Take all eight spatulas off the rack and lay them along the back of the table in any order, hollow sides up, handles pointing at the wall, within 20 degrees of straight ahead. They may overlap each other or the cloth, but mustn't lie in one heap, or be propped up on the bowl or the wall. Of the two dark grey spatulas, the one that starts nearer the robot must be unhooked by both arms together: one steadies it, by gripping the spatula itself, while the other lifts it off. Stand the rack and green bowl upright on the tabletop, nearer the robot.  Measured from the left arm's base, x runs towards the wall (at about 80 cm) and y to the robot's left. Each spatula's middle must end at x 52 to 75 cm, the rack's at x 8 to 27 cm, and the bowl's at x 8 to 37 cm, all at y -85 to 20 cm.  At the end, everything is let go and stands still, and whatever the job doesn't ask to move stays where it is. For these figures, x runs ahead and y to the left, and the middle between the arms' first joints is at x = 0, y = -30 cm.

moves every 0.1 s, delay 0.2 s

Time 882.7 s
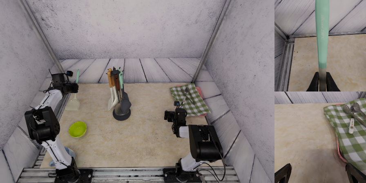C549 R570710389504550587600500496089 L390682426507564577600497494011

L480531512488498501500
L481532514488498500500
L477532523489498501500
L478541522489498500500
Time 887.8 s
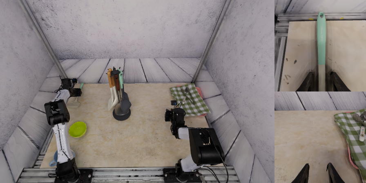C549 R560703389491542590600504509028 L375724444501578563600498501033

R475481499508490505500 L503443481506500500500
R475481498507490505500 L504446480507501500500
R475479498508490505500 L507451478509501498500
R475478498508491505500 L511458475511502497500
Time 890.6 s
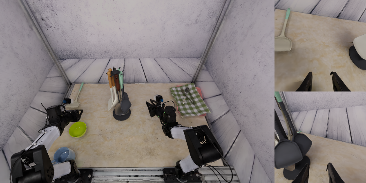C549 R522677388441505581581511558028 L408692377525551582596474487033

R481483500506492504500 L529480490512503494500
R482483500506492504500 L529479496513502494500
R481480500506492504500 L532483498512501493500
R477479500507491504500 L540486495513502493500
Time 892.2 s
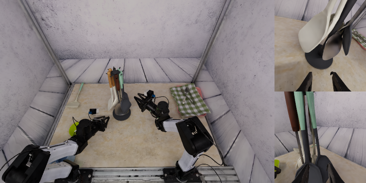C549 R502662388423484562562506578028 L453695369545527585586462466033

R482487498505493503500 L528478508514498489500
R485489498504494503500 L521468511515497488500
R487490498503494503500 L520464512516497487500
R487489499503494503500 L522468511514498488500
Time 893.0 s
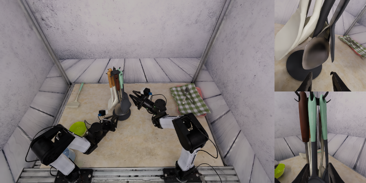C549 R494656387418476552553502585028 L470696370548515586583461460033

R491495500501497501500 L512479505508499492500
R491496500501497501500 L512480505507499492500
R491497500501497501500 L512481505507499492500
R493499501 L509482505506499493500
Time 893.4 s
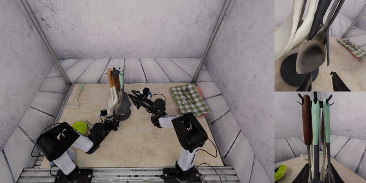C549 R493654387417474550551501586028 L473695371548511587582460459033

R494499501 L506483504506499494500
R495498500 L503483503505500494500
R495498500 L503483503505500494500
R495499500 L503484503505500494500
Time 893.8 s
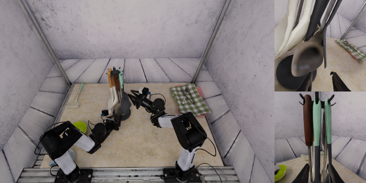C549 R492655387417474549551500586028 L474695372548509587582460459033

R495499500 L504484502505500494500
R497500500 L503487502504500495500
R498500500 L502491501503500497500
L501496501
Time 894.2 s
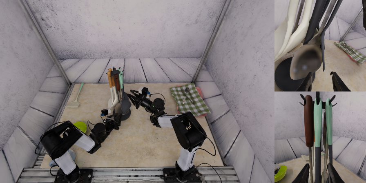C549 R491654387416474548550500587028 L475692372548505587581458458033

hold
hold
hold
hold
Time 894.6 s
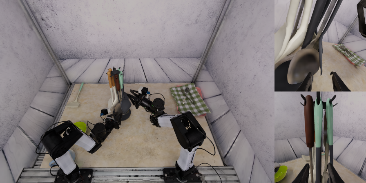C549 R491654387416473548549501587028 L475690372548502587580458457033

R491503506 L506503510500501500500
R484505510499501500500 L510505517
R480507512 L512505522500503500500
R488507510 L508503515
R492503511499504500500 L505501512
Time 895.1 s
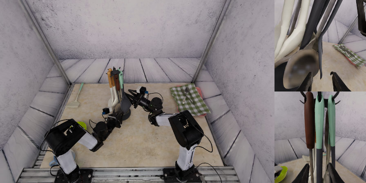C549 R486655388415473546547501588028 L478692376549503587580458457033

R494500512499504500500 L506502510
R493499512499504500500 L506502510
R493502511498503499500 L505503510
R495504511498504499500 L503505509
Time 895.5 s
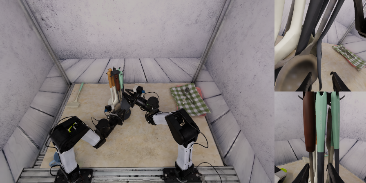C549 R483654390416472545547501588028 L480691380550500587578457455033

R495505511498504498500 L503507509498501502500
R495505511498504498500 L503508509498501502500
R495505510498503498500 L503508508497501502500
R498505509498503498500 L501508505497501502500
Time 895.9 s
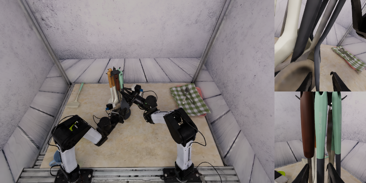C549 R480653391416471546548501588028 L482690383550499587578457455033

R500507507498503498500 L500507503497501502500
R501507506498503498500 L499508502498501502500
R501506506498503498500 L498507502498501502500
R501506506498503498500 L498507502
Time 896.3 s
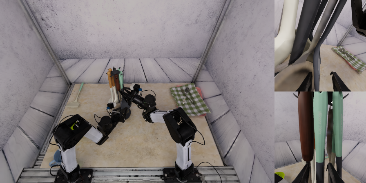C549 R479653392416471546547501588028 L483691384550500586578457455033

R501506506498503498500 L498505502
R501505505499503499500 L499505501
R501503503 L500504500
R501502502 L501503500
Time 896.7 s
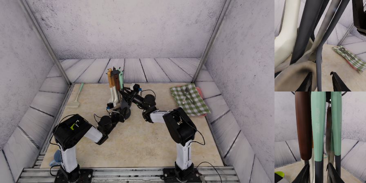C549 R479654393416473547549502587028 L482692384551501586578457455033

hold
hold
hold
hold
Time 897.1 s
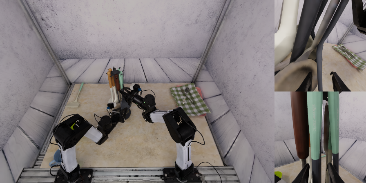C549 R480655394417473549550502586028 L482692384551502586578458455033

hold
R500500499500500500472 L499499500500499500467
R500500499500500500472 L499499500500499500467
R500500499500500500490 L499500500500499500486
R500500499500500500490 L501498499
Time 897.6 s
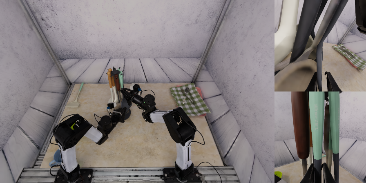C549 R480655394417473549550502586011 L482693385550503586578456456004

R500500499500500500490 L501498499
L500498499
L500498499
L501498499
L501498499
L501498499
L501498499
L501498499
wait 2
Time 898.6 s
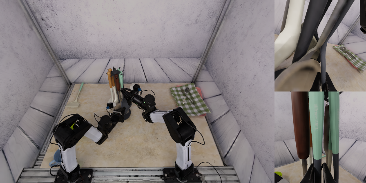C549 R480655393417473549550501586011 L482693385550503587578456456004

R506499497496500495490 L512495492498501496497
R511496494493500490490 L524492486495501491497
R515495491492500488490 L529489482494501489497
R517494492493500489490 L529487484494501489497
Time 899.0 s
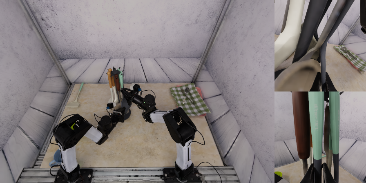C549 R480655392416476549550502587011 L483693384549503587578454458004

R514496494494500493490 L522491487495502493497
R513499496495500496490 L517495490496502496497
R513500496496501498490 L516496491497502498497
R515497495497501498490 L516494491497502499497
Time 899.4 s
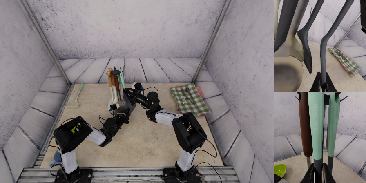C549 R484652389414484549550500587011 L490689380548501588575447459004

R515495494497500499490 L516492492498502499497
R514494495 L514492493
R512496496 L513494494
R511497496 L512495494
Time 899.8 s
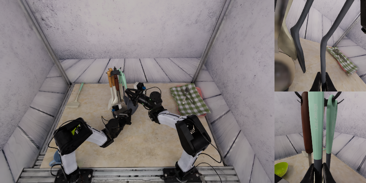C549 R488650388414485549550500587011 L494688377548501588574446460004

R511496496 L512494494498503500497
R511496496 L512494494498503500497
R510496497 L510495494498503500497
R507498498 L508497496
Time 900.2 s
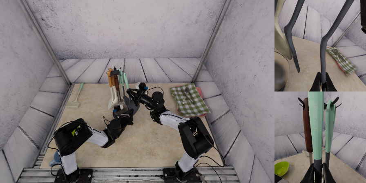C549 R490649386414486549550500587011 L496686376548501588574446460004

R505500499 L506498497
R504500499 L506499497
R504500499 L506499497
R503500499 L505498497
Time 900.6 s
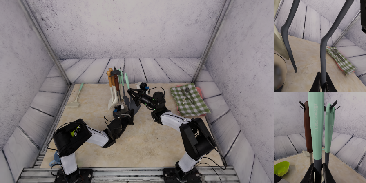C549 R491649386414486549550500587011 L497686376548501588574446460004

R502501499 L504499498
L503500498
R500502499 L503501499
L502500499
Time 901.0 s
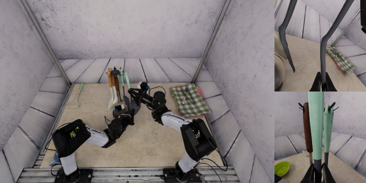C549 R492648386415486550550502586011 L498685375549502587574446460004

hold
R499500498
hold
hold
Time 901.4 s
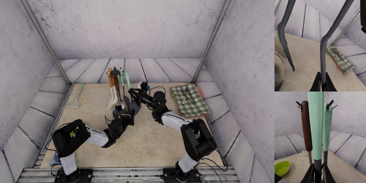C549 R492649386415487551551503586011 L498686375550503587574446460004

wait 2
R499499499501500500506 L501499500501500499535
L500499500501500499535
R499497500 L499498501500499498524
R500492500503501501500 L495498504499496497500
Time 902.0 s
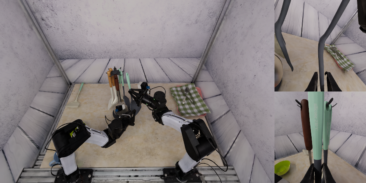C549 R492651386414489550550504586011 L500686374553503585573448456037

R500491500504501501500 L493498505499495496500
R500491500504501501500 L493498505499496496500
R500491500504501502500 L494499504499496496500
R500491500503501502500 L496499503499497497500
